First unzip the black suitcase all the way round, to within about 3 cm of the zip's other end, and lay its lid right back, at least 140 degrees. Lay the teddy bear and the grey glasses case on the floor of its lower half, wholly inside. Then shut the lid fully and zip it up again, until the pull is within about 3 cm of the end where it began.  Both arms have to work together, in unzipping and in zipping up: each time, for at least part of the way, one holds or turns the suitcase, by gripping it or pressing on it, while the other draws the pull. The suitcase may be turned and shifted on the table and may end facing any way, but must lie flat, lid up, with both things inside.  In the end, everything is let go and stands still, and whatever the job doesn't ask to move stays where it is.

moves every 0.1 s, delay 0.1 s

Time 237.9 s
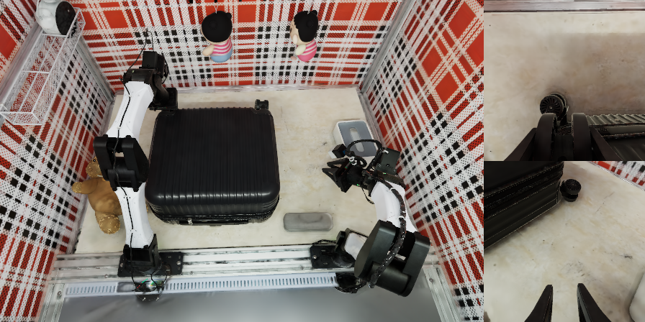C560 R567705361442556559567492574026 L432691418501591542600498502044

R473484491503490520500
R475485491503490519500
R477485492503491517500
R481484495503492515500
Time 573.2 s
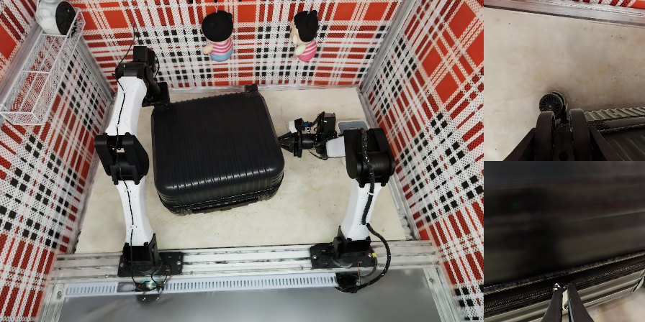C560 R525708389401510506506499600008 L424690422498591541599496515045

R501505521496510495493 L500500494498509505490
R501505520496510495493 L500500494498509505490
R501505520496510495493 L500500494498509505490
R501505520496510495493 L500500494498509505490
R501505520496510495493 L500500494498509505490
R501502510496505498514 L500500494498509505490
R501500500497500501506 L500500494498509505490
R504500500497502501514 L500500494498509505490
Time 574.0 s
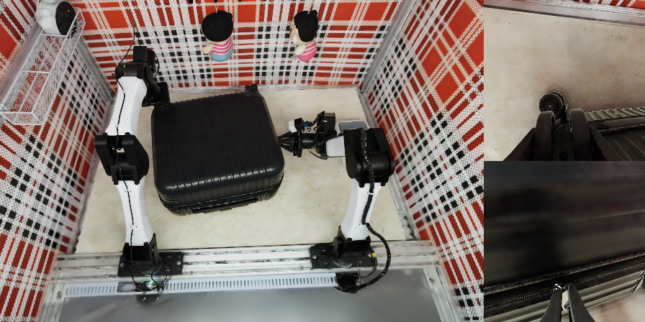C560 R524708390401510505505499600013 L424690422498591541599496515045

R509503501496504500506 L500500494498509505490
R515504502495510498508 L500500494498509505490
R520505501493515497500 L500500494498509505490
R525504503493520496500 L500500494498509505490
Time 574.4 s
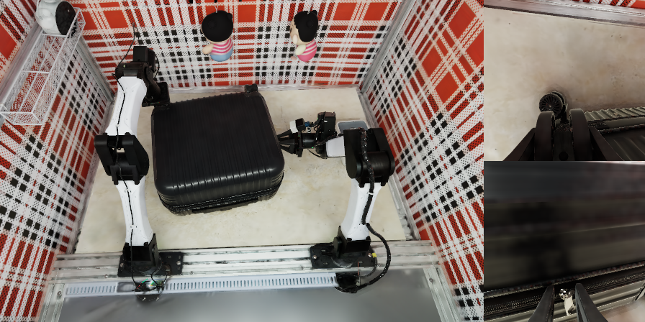C560 R525707388400507503503496600024 L424690422498591541599496514045

R526500507494523496500 L500500494498509505490
R525497527490526494507 L500500494498509505490
R521495546487528493507 L500500494498509505490
R518495554486527492500 L500500494498509505490
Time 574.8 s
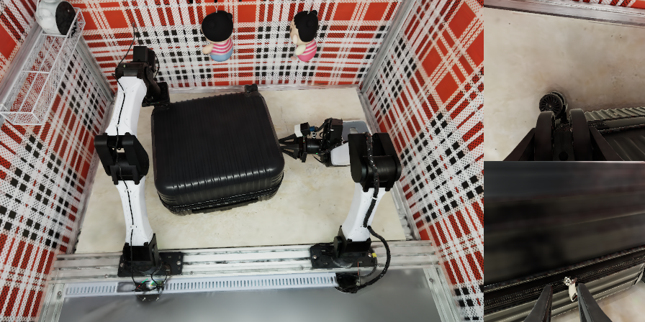C560 R528706386401509512512500599029 L424690422498591541599496514045

R518494559483528492505 L500500494498509505490
R519497559479529492505 L500500494498509505490
R520500553479528493500 L500500494498509505490
R519500552477528493506 L500500494498509505490
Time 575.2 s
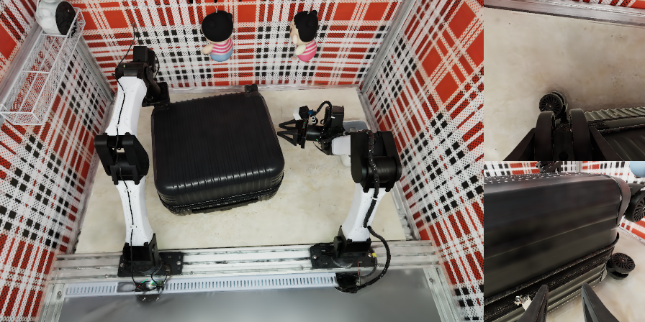C560 R530701400404515525526505596035 L424690422498591541599496514045

R518501552475529492506 L500500494498509505490
R517503546477527493500 L500500494498509505490
R517501547476529492506 L500500494498509505490
R517504548472531491506 L500500494498509505490
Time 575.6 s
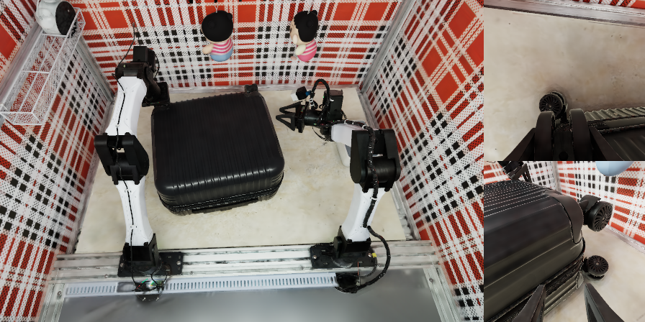C560 R529695412410524536539513591042 L424690422498591541599496514045

R516499549470533490509 L500500494498509505490
R516498547470534490506 L500500494498509505490
R518504537467535490509 L500500494498509505490
R519508530466536489506 L500500494498509505490
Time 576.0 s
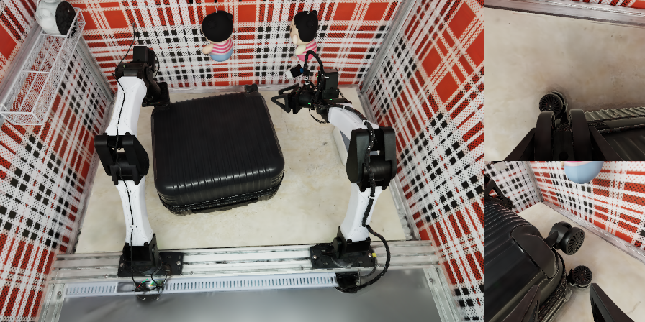C560 R526684424418536545554522581053 L424690422498591541599496514045

R520510521466536488509 L500500494498509505490
R521509513467536488507 L500500494498509505490
R524509503467536487509 L500500494498509505490
R527510497468537487506 L500500494498509505490
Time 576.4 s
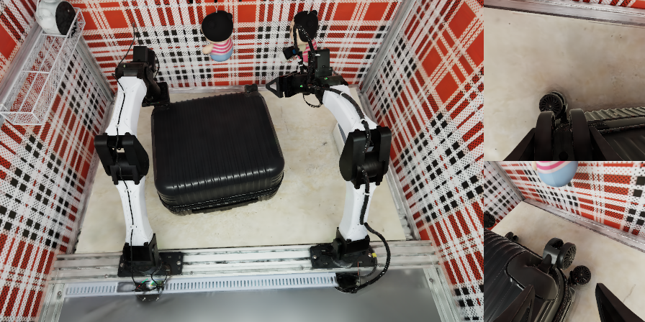C560 R523675428431552550570532564064 L424690422498591541599496514045

R531513488469537486509 L500500494498509505490
R534514482470537485506 L500500494498509505490
R535519483473534486509 L500500494498509505490
R536521488478530488506 L500500494498509505490
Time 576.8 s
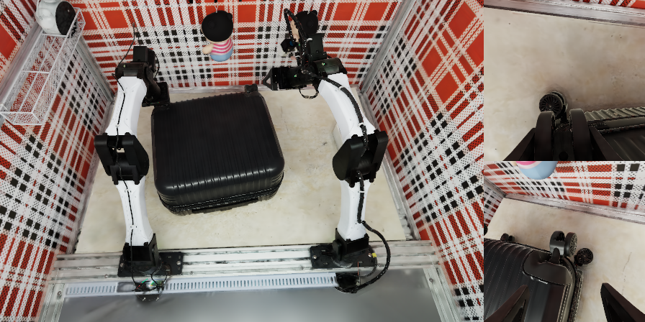C560 R523668422446568549583536542074 L424690422498591541599496514045

R536525492482527489500 L500500494498509505490
R534524497486524489500 L500500494498509505490
R531519501490522490500 L500500494498509505490
R528514503492520491500 L500500494498509505490
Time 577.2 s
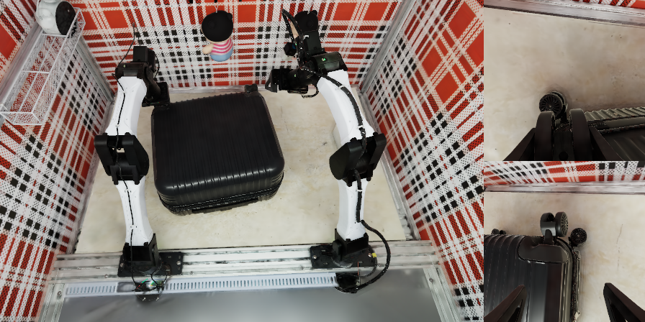C560 R526669416456578544590535527079 L424690422498591541599496514045

R527512503493520491500 L500500494498509505490
R527510505494519492500 L500500494498509505490
R525512507495518492500 L500500494498509505490
R525514509496516493500 L500500494498509505490
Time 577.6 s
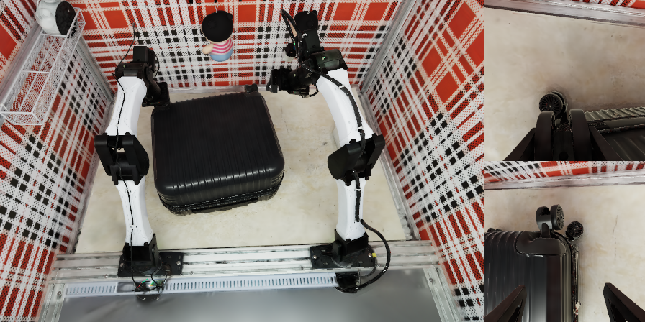C560 R527668414460581543592534522079 L424690422498591541599496514045

R524515511497516493500 L500500494498509505490
R524515512498515493500 L500500494498509505490
R523515513498515493500 L500500494498509505490
R523515513498515493500 L500500494498509505490
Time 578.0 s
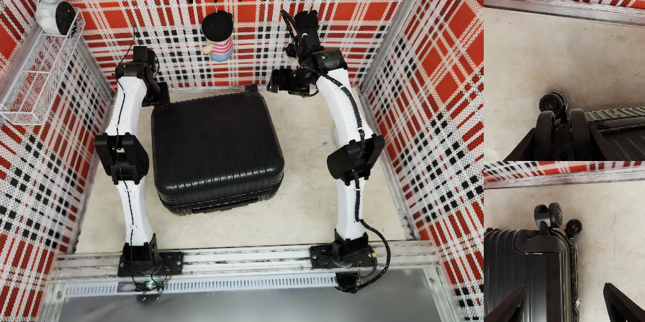C560 R527669413461582542592533520079 L424690422498591541599496514045

R521514512498513494500 L500500494498509505490
R519512511499511494500 L500500494498509505490
R514507508500508495500 L500500494498509505490
R510503506501505496500 L500500494498509505490
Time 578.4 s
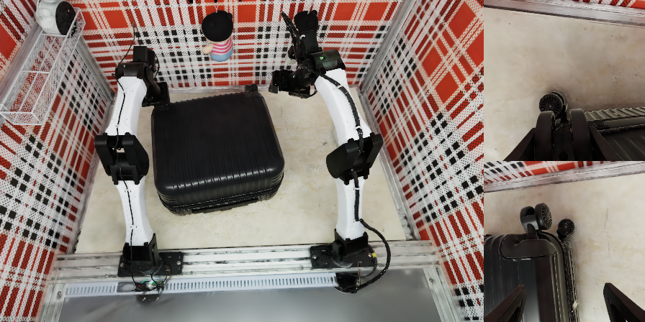C560 R529672414467584542594531511079 L424690422498591541599496514045

R507499504502503498500 L500500494498509505490
R504498503 L500500494498509505490
R501498502 L500500494498509505490
R499494500 L500500494498509505490
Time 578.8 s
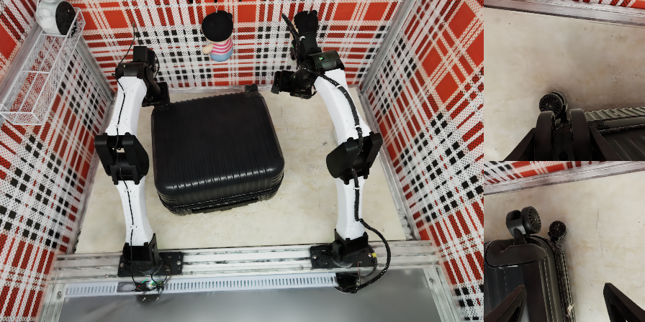C560 R532674416472586544596528507079 L424690422498591541599496514045

R498494500 L500500494498509505490
R498494499 L500500494498509505490
R499494499 L500500494498509505490
R499495499 L500500494498509505490
R499494499 L500500494498509505490
R499495499 L500500494498509505490
R499495499 L500500494498509505490
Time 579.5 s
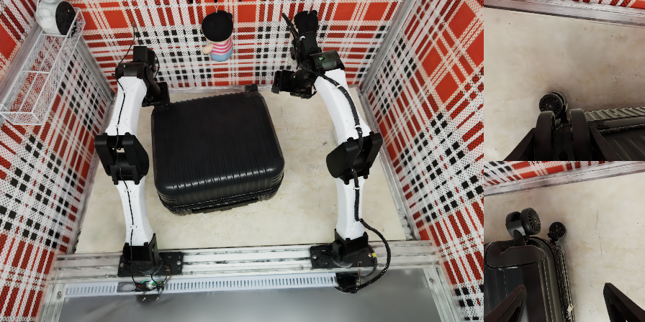C560 R532673416472585544596528507079 L424690422498591541599496514045

R500497499 L500500494498509505490
R500497499 L500500494498509505490
R500497499 L500500494498509505490
R500497499 L500500494498509505490
R500498499 L500500494498509505490
R500498498 L500500494498509505490
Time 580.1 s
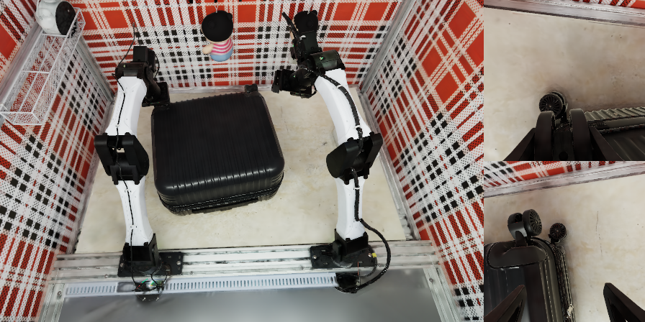C560 R532673416472585545596528508079 L424690422498591541599496514045

R500498498 L514504488497515502490
R500499499 L527507482496520499490
R500499499 L527507482495520499490
L540510476494526497490
R500499498 L552513470491531495490
R500499499 L552512469491531495490
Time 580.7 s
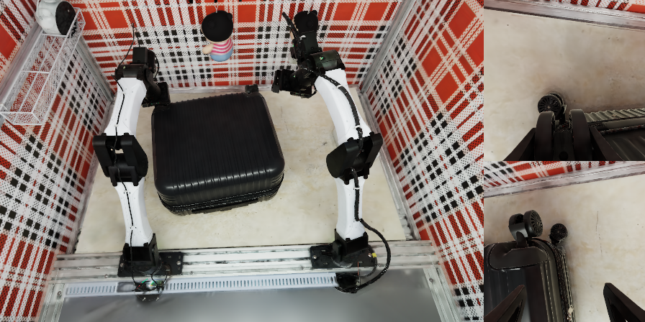C560 R532673416472585545596528508079 L425690422500590543599494514045

L554512471491532497490
L553510472491532498490
L554510472491533498490
L556508475492534498490
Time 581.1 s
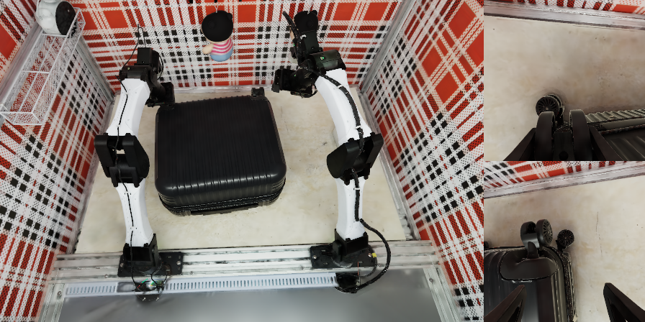C560 R532672416472584545596528508079 L429690423504589545599492509045

L559509477493535498490
L556511479494534498490
L551513481495532498490
L544513484496529499490
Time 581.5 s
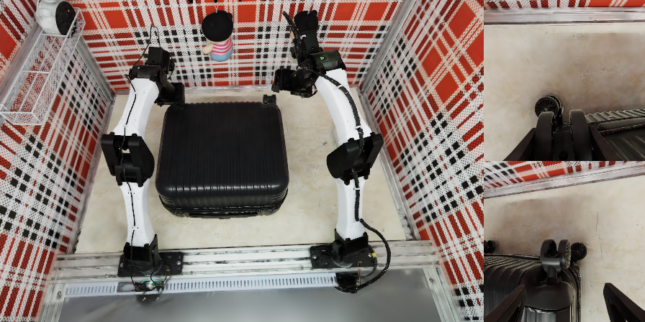C560 R532672416472584545596528508079 L440690423511589545599490496045

L541514486497528500490
L542514488497528500490
L544512488498528500490
L547510488498529500490
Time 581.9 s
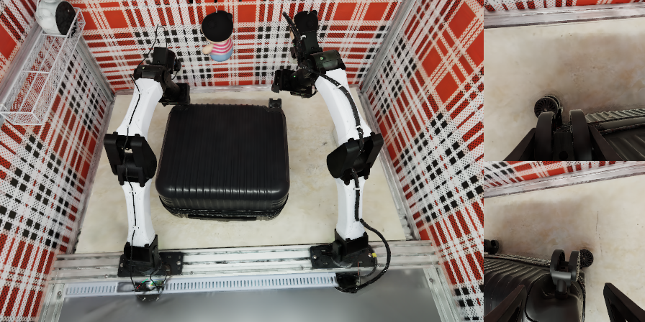C560 R532672416472585545596528508079 L444690423513589544599490491045

L547512488498529499490
L544514488498528499490
L545511487499529499490
L546510487499529499490
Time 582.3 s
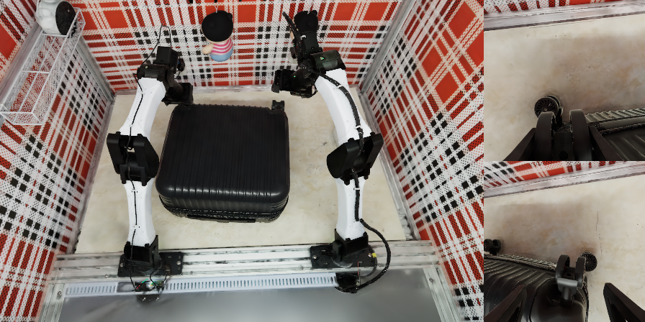C560 R532672416472585545596528508079 L447690424515589544599490488045

L547510488499529499490
L547511489499529499490
L544513489500528499490
L545512489500528499490
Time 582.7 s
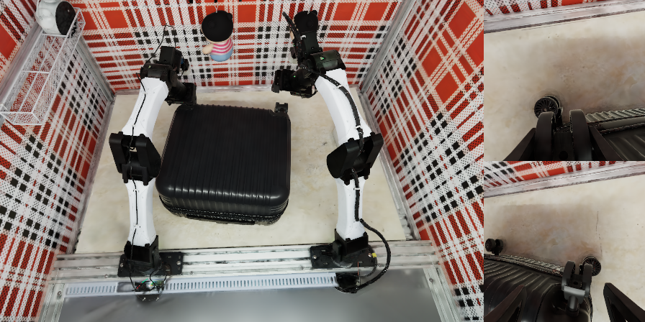C560 R532672416472585545596528508079 L450690424516589544598490484045

L542512489500527499490
L540511489499526499490
L539513490499526500490
L536512489499525500490
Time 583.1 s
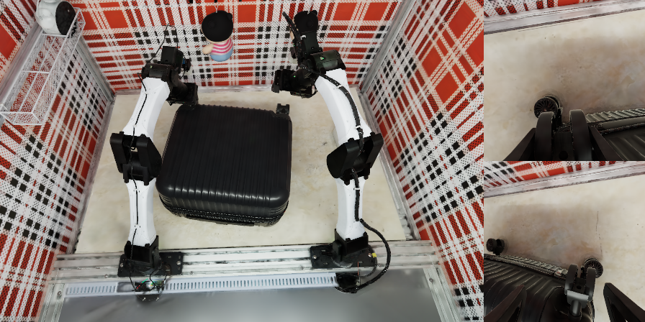C560 R532672416472585545596528508079 L452690424518588543598489482045

L533511489499524499490
L500500500500500500490
hold
L501500500
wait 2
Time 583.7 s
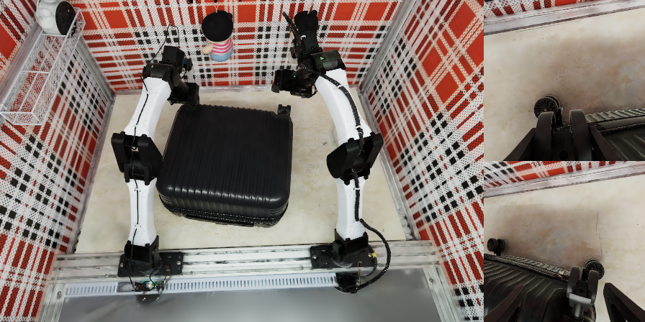C560 R532672416472585545596528508079 L452690424518588543598489481045

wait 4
R502509493495504496500
R504518486490508492500
R509526479486512488500 L502500500500501500528
R510530475484515485500 L502500500500501500528
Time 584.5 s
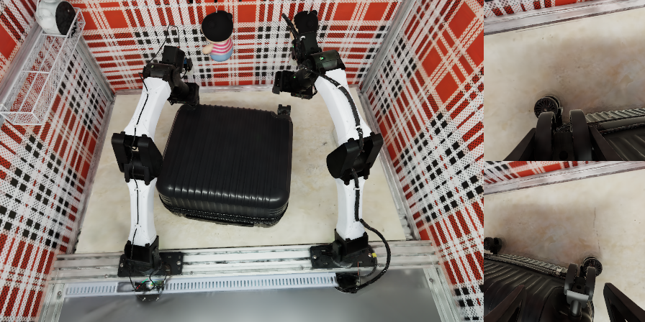C560 R533674414475587543597525505079 L452690424518588543598490480046

R508538486486513488500 L500486496501500499524
R507544498489511490500 L491476489498490494500
R506538504492508493500 L486479489497486493500
R504540509495506495500 L487467491500485490500
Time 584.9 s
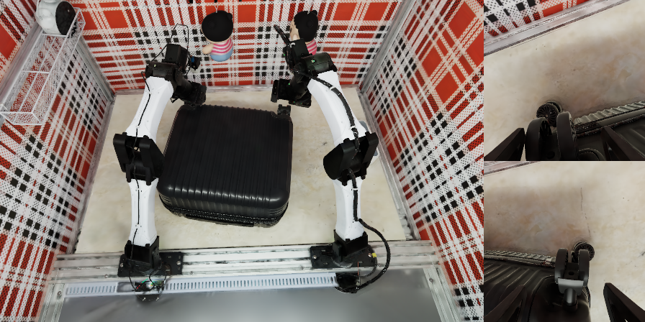C560 R534680409487593535599516495079 L455687424519587545594498466071

R501540513497504496500 L487453494505484488500
R501532512499503497500 L487453494505484488500
R501517511501503498500 L476448487505482488500
R501509509501503499500 L466445482505480488500
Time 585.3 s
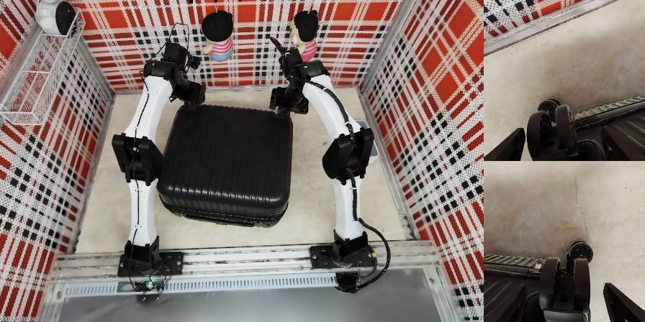C560 R534690410490595531599513492079 L455685422519587545593498463072

R502507507501503498500 L456445479505478489500
R502508504500503498500 L449450479504476491500
R502508504499503498500 L442457480503475492500
R502508502498503498500 L442464479502474492500
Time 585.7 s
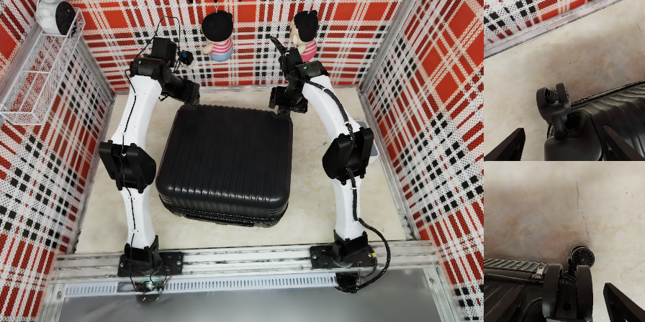C560 R534690412490594533599513492079 L451674414521586547593498462072

R501507501498502498500 L444467475502475492500
R501505501 L447466472503475492500
L449464472504475492500
R500497499 L450465470504475492500
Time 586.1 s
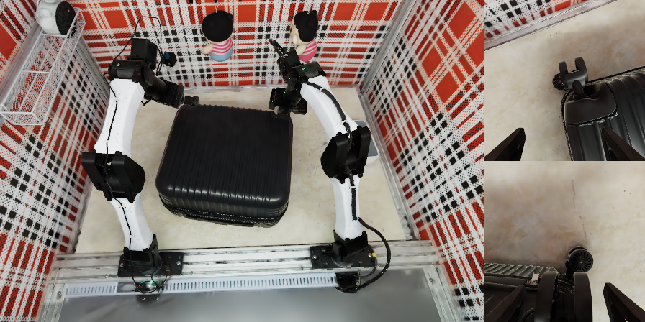C560 R535693412492594532599511490079 L440668405518586548594499467072

R499497498 L451468468504475492500
R499499498 L452472466503475492500
L454474464503475493500
L456475463503475493500
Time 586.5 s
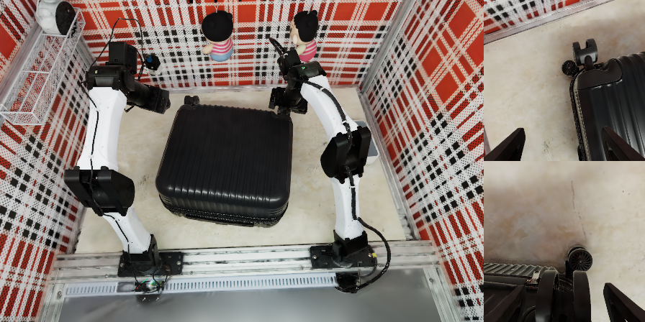C560 R535692412493594532599511490079 L432663395515586549596500471072

L459478462503475493500
L460480460504475493500
L462482458504475493500
L464484457504475493500
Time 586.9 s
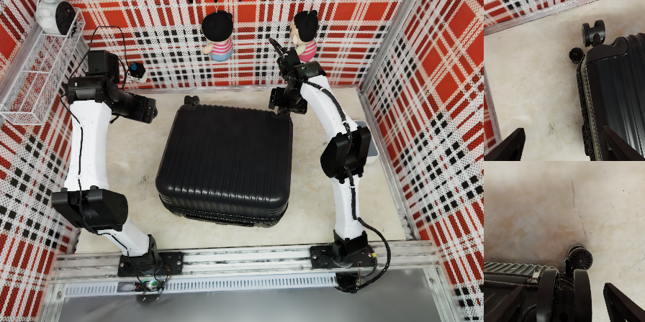C560 R535692412493595532599511490079 L424659383511586550597502475072

L466485457504474493500
L469488457504474493500
L471491459503475493500
L475492470503476492500
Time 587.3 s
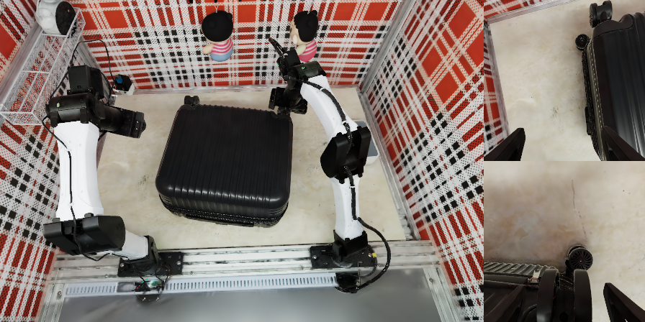C560 R535692412493595532599511490079 L419658369507585552598504479072

L478494474503477492500
L481496478503477492500
L482497477503477492500
L482494479504476492500
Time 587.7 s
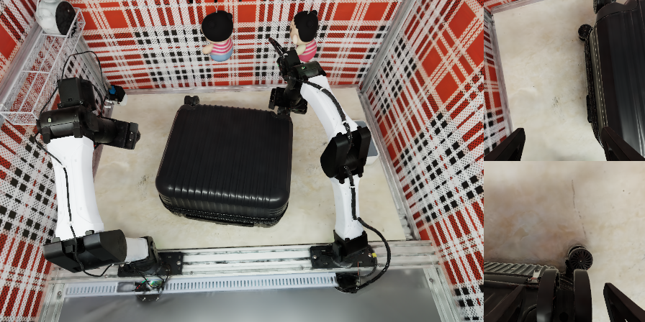C560 R535692412493595532599511490079 L417658362506586551598505481072

L482493483505476492500
L483494486504477492500
L484495487504477492500
L484495488504477492500
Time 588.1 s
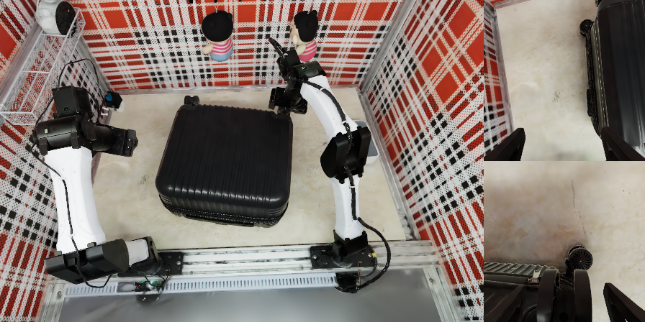C560 R535692412493595532599511490079 L416658357504585552598505483072

L484495487504477492500
L484494488504477492500
L485494491504477492500
L486494494504478492500
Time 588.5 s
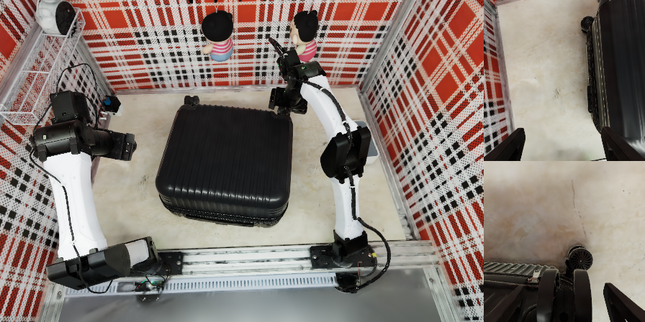C560 R535692412493595532599511490079 L415659354503585552599506484072

L486494496504478492500
L486494496504478492500
L486494496504478492500
L486494496504478492500
L488493498504479492500
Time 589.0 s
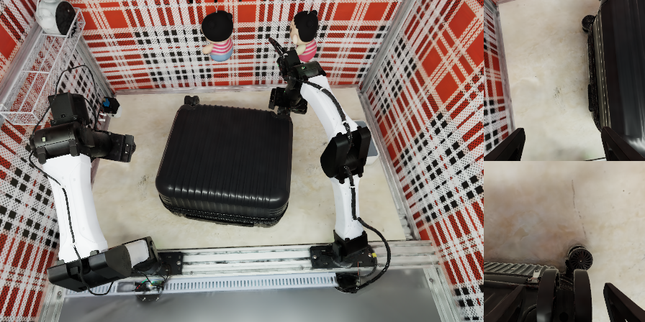C560 R535692412493595532599511490079 L414659353502585552599506486072

L491494501503481492500
L494497503502484492500
L495499503501486493500
L497499502501489494500
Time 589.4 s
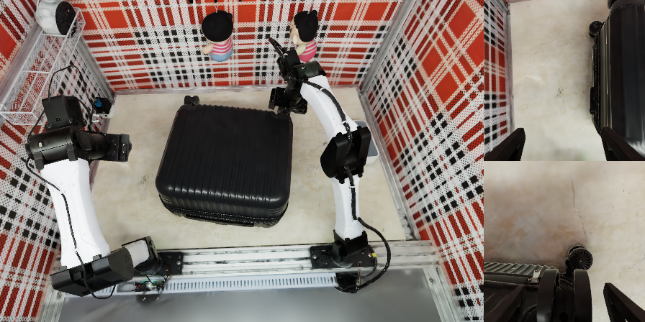C560 R535692412493595532599511490079 L412657353500583555600504494072

L498500501500491495500
L499501500500493496500
L500501500499495496500
L500501500499497498500
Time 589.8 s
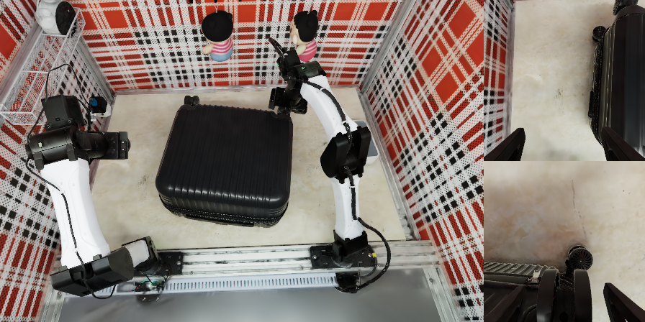C560 R535692412493595532599511490079 L412657353499583556600501501072

hold
hold
hold
hold
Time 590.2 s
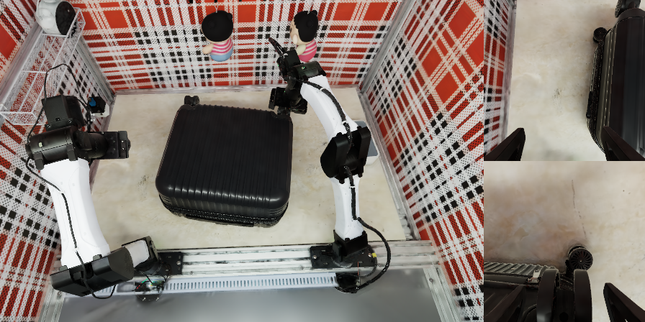C560 R535692412493595532599511490079 L412657353499583556600499504072

R500501501500500500460
R500502501500500500460
R500502501500500500460
R501502501500500500460 L501499499
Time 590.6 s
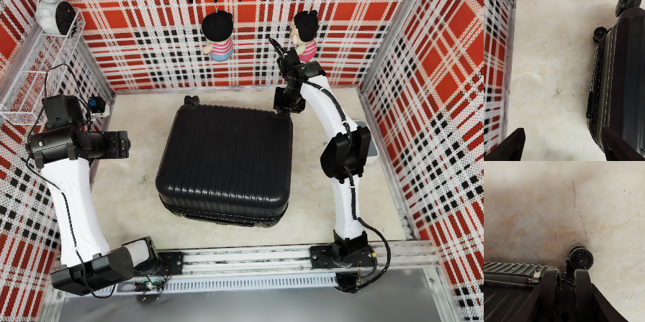C560 R534692412492594532599511490045 L412657353499583555600499504072

R501502501500500500460 L501499499
R501502500500500500460 L501498499
R501502501 L501498500
R501502501
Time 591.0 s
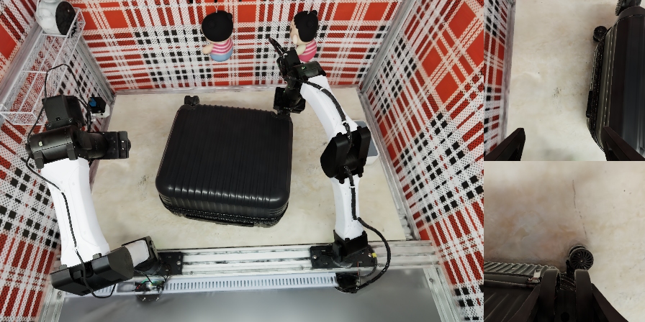C560 R534692412492594532599511490045 L412657353499583555600499504072

R501502500
R501502500
R501502500
R509502502501506499490
R517501504501512498490
R525500505502517498490
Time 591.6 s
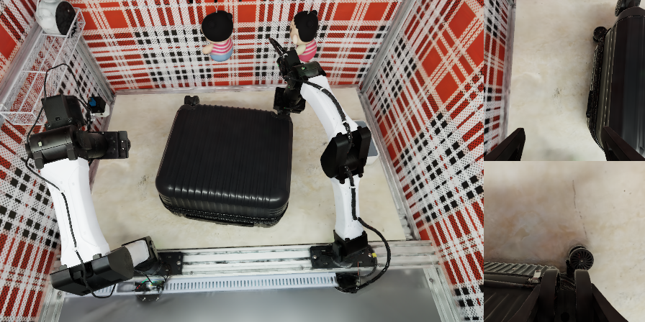C560 R534692412492594532599512490045 L412657353499583555600499504072

R531500505502522497490
R539499507502527496490
R547498508503533495490
R551498502502535495490
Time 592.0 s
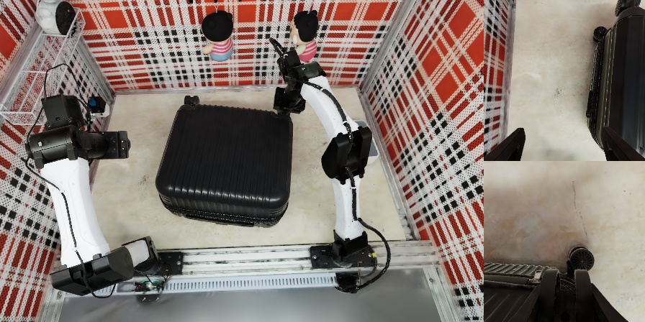C560 R534692412492594533599512489045 L412657353499583555600499504072

R555499497501537496490
R559499491501540496490
R562499485499542496490
R560499479496543497490
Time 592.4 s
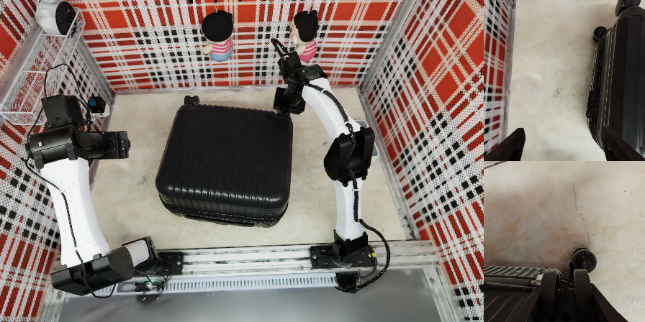C560 R534692412490593536598516486045 L412657353499583555600499504072

R558499472492543498490
R555498465490543500490
R550501460488544501490
R547499456487545502490
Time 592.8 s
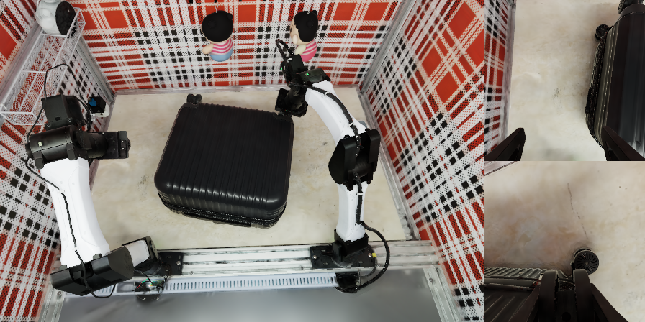C560 R536692410491592538596518479045 L412657353499583555600499504072

R543498455486544503490
R535500454485544505490
R527498452485543508490
R520499451485542509490
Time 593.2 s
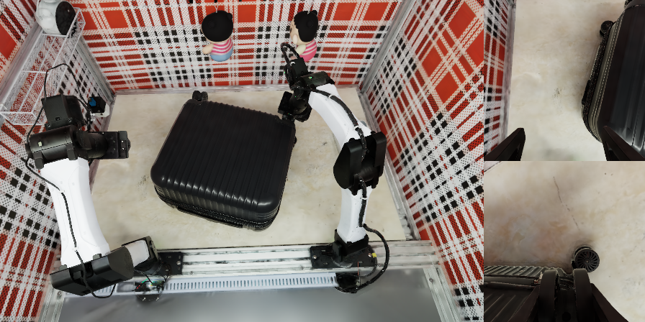C560 R539692405493593536593519469045 L412657353499583555600499504072

R513500451485541511490
R509501452486541511490
R505502453486541512490
R498499455487541514490
